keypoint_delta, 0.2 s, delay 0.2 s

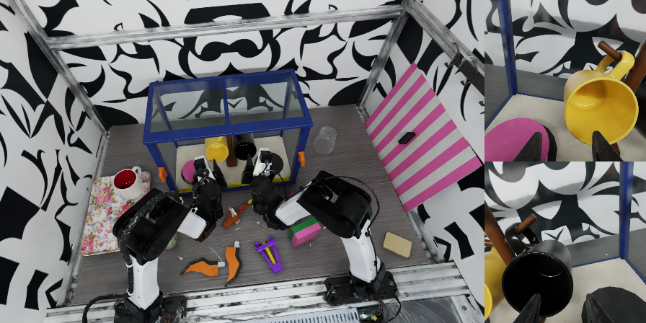R 24 753 519, -8 6 99, 98 21 7, 42. L -139 763 499, -17 9 98, 97 -16 18, 43. Camera 889, -2 83 56, 100 3 0

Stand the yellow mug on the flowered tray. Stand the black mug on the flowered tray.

R504506503506512500498504498 L500500500496502500505500502
